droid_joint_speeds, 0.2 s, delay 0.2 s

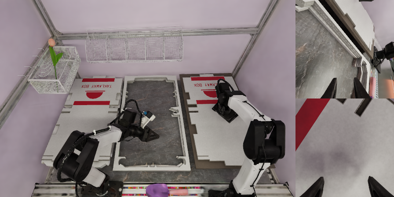R joints 6 111 87 -55 20 52, 410 -327 92, 20 -33 -92, -77 -63 6, 72. L joints -22 88 38 -1 52 -7, 253 60 95, 6 -88 -47, -60 -41 69, 30. Camera -93 46 876, 60 8 -79, 9 -100 -3

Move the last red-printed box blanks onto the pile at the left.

[-0.24, 0.15, 0.18, -0.04, 0.10, 0.23, 0.14, -0.10, 0.35, 0.04, 0.85, -0.07, -0.84, 0.67]
